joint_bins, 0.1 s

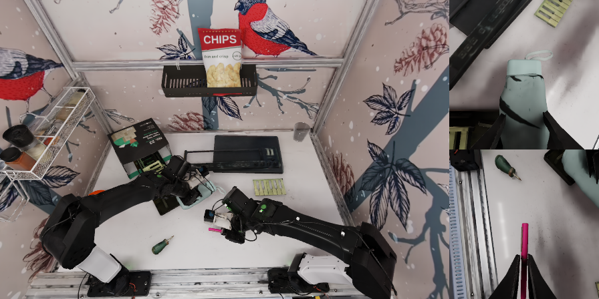R joints 54 69 45 -38 -13 -23, 141 -54 113, 9 48 -87, 98 -18 0, 10. L joints -35 91 60 -29 13 16, 294 54 104, 27 -44 -86, -82 -57 4, 41. Camera -131 -52 874, 65 -1 -76, -2 -100 0

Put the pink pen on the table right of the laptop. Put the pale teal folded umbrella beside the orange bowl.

119 127 129 126 127 126 0 129 120 121 127 124 122 79
